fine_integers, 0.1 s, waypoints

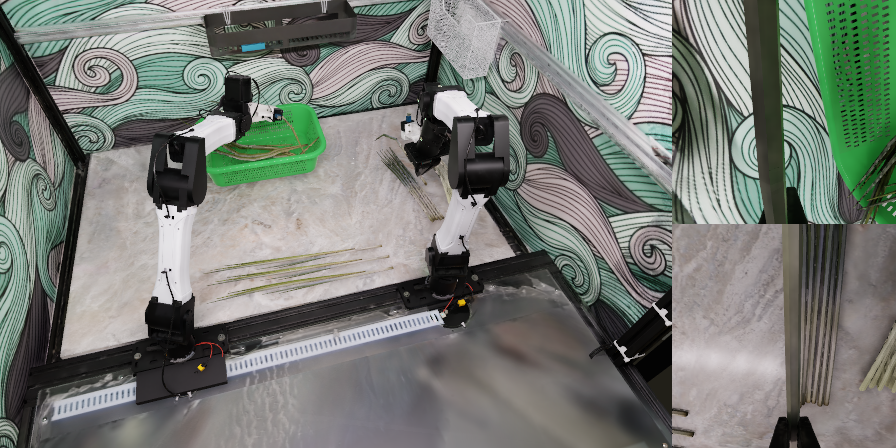R 285 -347 127, 14 3 -99, 15 -99 -1, 6. L 605 78 199, 93 -3 -37, -35 27 -90, 3. Camera -509 94 929, 63 -17 -75, -26 -97 0
28497,-34709,12698,-31047,-2295,-2233,573,60532,7813,19863,-12270,16501,-8679,272

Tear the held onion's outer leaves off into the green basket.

26673,-35513,7309,-31276,-1542,-1507,312,61325,10870,14368,-12429,17053,-7101,76
